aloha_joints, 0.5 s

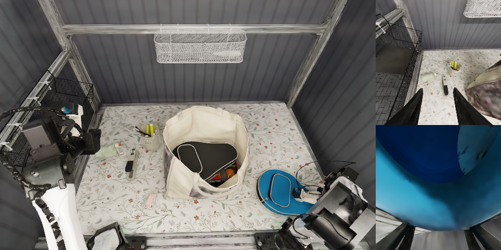R joints -53 75 35 -41 11 -112, 107 -494 20, -7 -23 -97, 86 -50 6, 80. L joints 23 55 80 -57 20 13, 262 356 361, 86 -1 -51, -1 -100 0, 54. Camera -137 53 865, 64 -2 -77, -2 -100 0
[0.404, 0.954, 1.392, -1.001, 0.354, 0.220, 0.57, -0.917, 1.308, 0.607, -0.719, 0.200, -1.955, 0.85]

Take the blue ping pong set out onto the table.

[0.404, 0.954, 1.392, -1.001, 0.354, 0.220, 0.57, -0.929, 1.301, 0.592, -0.710, 0.207, -1.951, 0.43]
